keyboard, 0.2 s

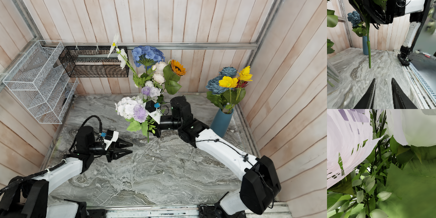R -97 572 394, -98 18 9, 9 0 100, 14. L -145 695 347, 100 8 5, 5 -8 -99, 31. Camera 901, 0 77 63, 100 0 0

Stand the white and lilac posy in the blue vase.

R> r1 x14 L> a6 s2 j2 x1
